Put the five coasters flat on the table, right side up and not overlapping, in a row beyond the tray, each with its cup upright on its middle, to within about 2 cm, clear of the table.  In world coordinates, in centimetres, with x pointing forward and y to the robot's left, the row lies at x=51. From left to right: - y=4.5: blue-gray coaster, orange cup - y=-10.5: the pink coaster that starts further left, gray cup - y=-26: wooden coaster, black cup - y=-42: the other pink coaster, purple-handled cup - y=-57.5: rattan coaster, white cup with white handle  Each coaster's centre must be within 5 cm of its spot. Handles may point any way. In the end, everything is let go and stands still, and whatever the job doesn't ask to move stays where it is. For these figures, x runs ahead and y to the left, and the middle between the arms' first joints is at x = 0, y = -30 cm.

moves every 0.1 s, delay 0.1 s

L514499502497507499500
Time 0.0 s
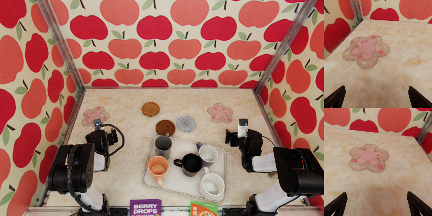C551 R597699383501539592599489504093 L426702378473542587596503528092

L528499504493513498500
L551496509488524498500
L569490514485532498500
L580491514481538499500
L584498508477541501500
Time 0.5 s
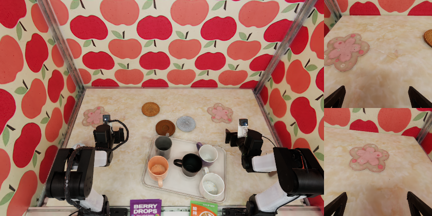C551 R597699383501539592599489504093 L440701382493551586600502506092

L584505502474542504500
L584509498473542507500
L583514495472542510500
L581515492472543512500
L578513491474543515500
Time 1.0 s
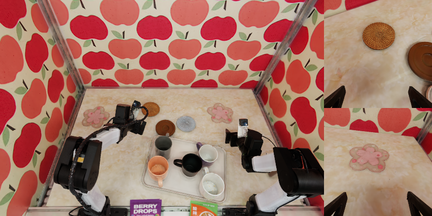C551 R597699383501539592599489504093 L474697391529571564590503456092

L576510490476543516500
L573510487478542518500
L569511485479541520500
L557515482481537520500
L545519480482532520500
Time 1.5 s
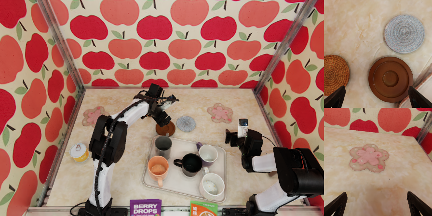C551 R597699383501539592599489504093 L508696398538587530555505416092

L522525477484523518500
L505527477487515516500
L492523477489509513500
L491514484492505509500
L494507491495503505500
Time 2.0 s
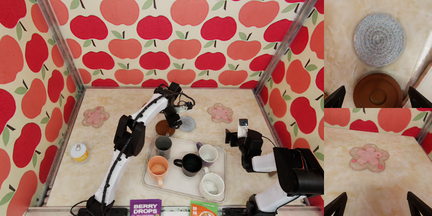C551 R597699383501539592599489504093 L520703395528595510532501405092

L496504494497502503500
L497504495497501502500
L497505495497501502500
L498505495497501502500
L499505496498501501500
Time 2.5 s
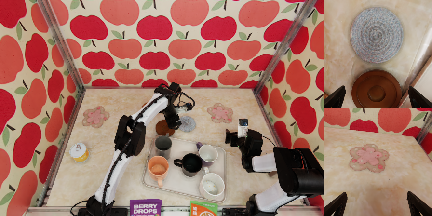C551 R597699383501539592599489504093 L519703394526596508530500405092

L499504497
L499502498
L499502498
L500502498
L500501499
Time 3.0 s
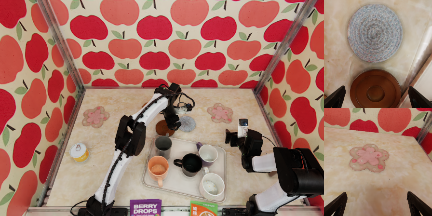C551 R597699383501539592599489504093 L518704393526596507530499405092

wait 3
L507508503
L513517506
L512523508
L509525508
L504518505
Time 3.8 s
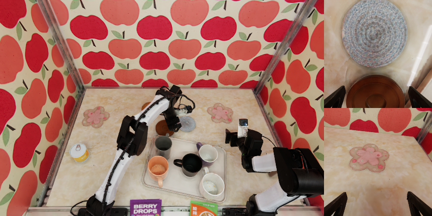C551 R597699383501539592599489504093 L519710394525597505529498404092

L502512505
L501508505
L502501506
L502499504
L502499502
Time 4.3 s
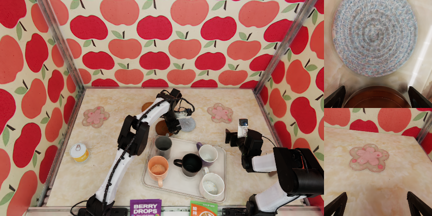C551 R597699383501539592599489504093 L520715395525597506529498404092

hold
hold
hold
hold
hold
hold
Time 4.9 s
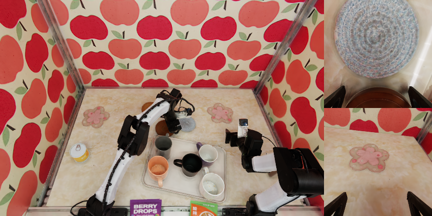C551 R597699383501539592599489504093 L520715395526596507529499404092

hold
L495499498
L490500496
L486501497
L481501499498500501500
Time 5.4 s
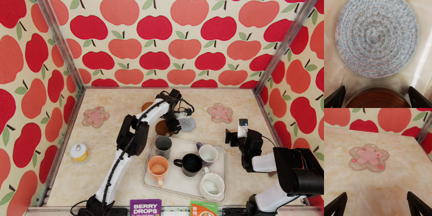C551 R597699383501539592599489504093 L520715395527596508529500404092

L477502503498500502500
L471502506498499503500
L463502507497499505500
L457503507497498506500
L450502503497498507500
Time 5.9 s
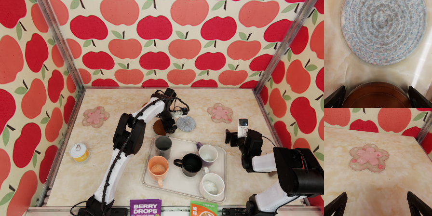C551 R597699383501539592599489504093 L514715396527596508529499404092

L446502499497499507500
L445502494497499508500
L445502492497499507500
L447502489497499507500
L448502487497500507500
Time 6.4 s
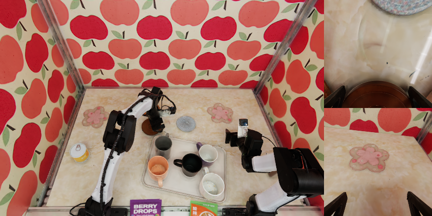C551 R597699383501539592599489504093 L497715396524597507531499405092

L449502485498500507500
L449502483498500507500
L450502481498499506500
L451502481498499506500
L452501480498499505500
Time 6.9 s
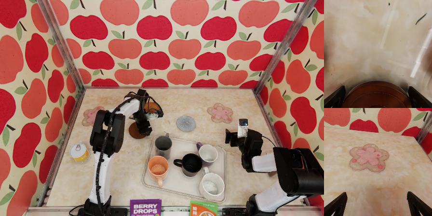C551 R597699383501539592599489504093 L480715390520598506532499405092

L453501480498500504500
L453501478498500503500
L454501477498500503500
L455501477498500503500
L456500477498501503500
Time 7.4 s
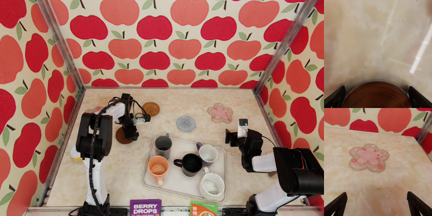C551 R597699383501539592599489504093 L463715383519598506534500406092

L456500477498501503500
L456500476498501503500
L461500479498501503500
L466500482498501503500
L481485489498502502500
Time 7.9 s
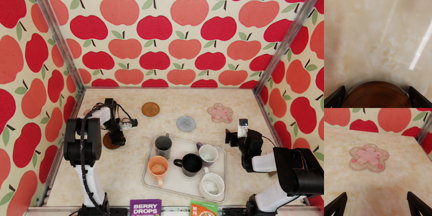C551 R597699383501539592599489504093 L448715375518598507535500406092

L494470493498502502500
L501461497498502502500
L504454502
L503463503
L502476498
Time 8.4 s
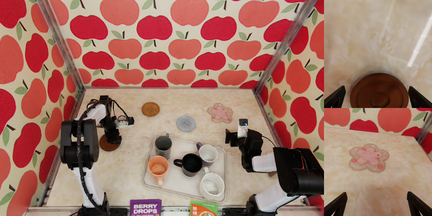C551 R597699383501539592599489504093 L446708374518598505535499406092

L500486496
L499489498
L499489500
L499488501
L499489503
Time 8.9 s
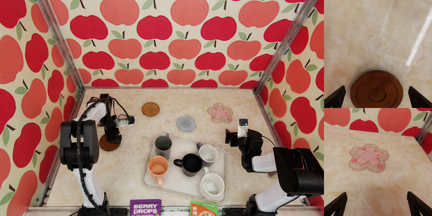C551 R597699383501539592599489504093 L446706373518598503534497406092

L500490503
L500494502
hold
hold
hold
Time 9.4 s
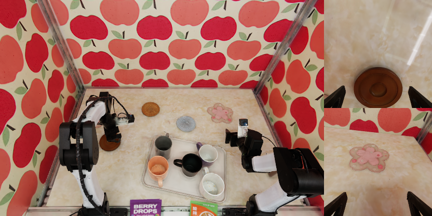C551 R597699383501539592599489504093 L446703373517599504534498406092

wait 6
L495500505501492499500
L489500509501483497500
L480498516503470495500
L473497522504460494500
L469496527506453492500
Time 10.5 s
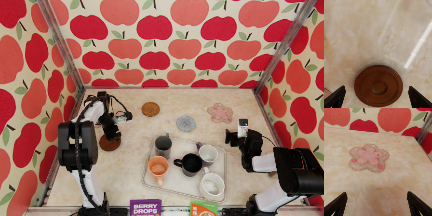C551 R597699383501539592599489504093 L443703375517598507550498413092

L469495529508451492500
L470495531510449492494
L469494531510449493494
L468494531511448494500
L466495529511447496500
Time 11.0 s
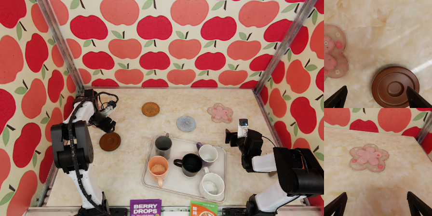C551 R597699383501539592599489504093 L431701384513596524590499457087

L463497529512446498500
L461499528512446500500
L461503525511450501500
L463507523509454502500
L469514518507465502500
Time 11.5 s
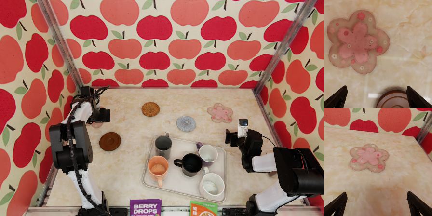C551 R597699383501539592599489504093 L420699393495592538599499516087

L475521514505474502500
L482518511504483502500
L486515508503489502500
L490513505502493502500
L492513503500496502500
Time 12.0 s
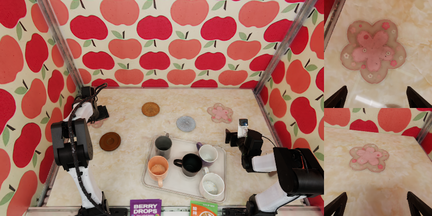C551 R597699383501539592599489504093 L415701396484590540591498541087

L493514502499497502500
L493515501
L493514501
L495511501
L496507500
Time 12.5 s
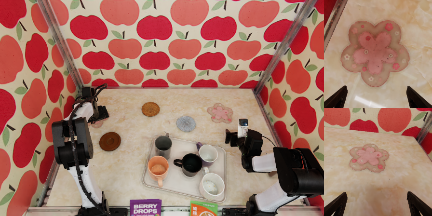C551 R597699383501539592599489504093 L413703397482590539590499543087

L497503499
L498502499
L499501499
hold
hold
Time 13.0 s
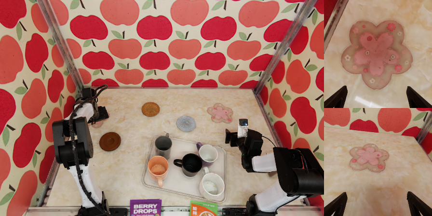C551 R597699383501539592599489504093 L413704397481590539590500543087

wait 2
L500512500
L499523500
L499529500
L499528501
L499517505
L499508507504501501500
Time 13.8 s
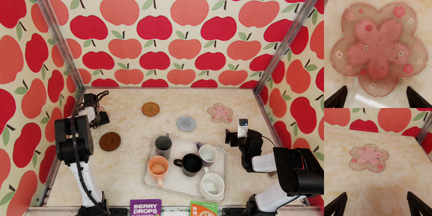C551 R597699383501539592599489504093 L413714395482591536590501544087

L499504507504501501500
L500506504
L501505502
L501505500
L502506499
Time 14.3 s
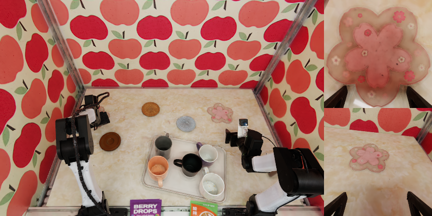C551 R597699383501539592599489504093 L412715397480589540590500544087

L502506498
L502506498
L502506498
L503505497
L503505497
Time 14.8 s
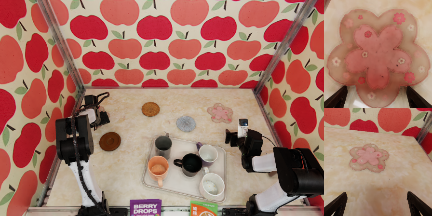C551 R597699383501539592599489504093 L412715398480589541590500544087

L502505497
L502505497
L502505497
L502505497
L502505497
L502505497498501499466
L502505497498501499466
L502505496498500499483
L502505495498500499488
L502504495498500499488
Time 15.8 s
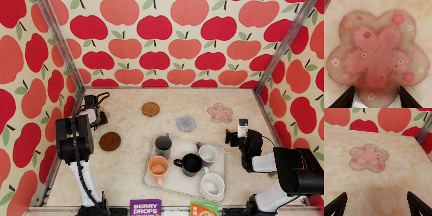C551 R597699383501539592599489504093 L412715398480589542590500543066

L502505495498500499488
L502492495
L502479495
L502472495
L501465497
L501467498
L500469499
L500470501
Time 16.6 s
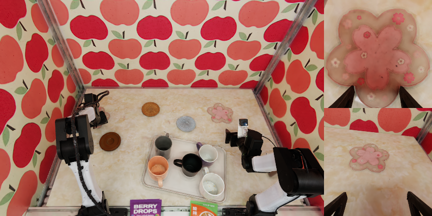C551 R597699383501539592599489504093 L412714397482591538590500543066

L499470502503500501490
L499470502503500501490
L499470503504500501490
L498472504505500501490
L497474509507499502490
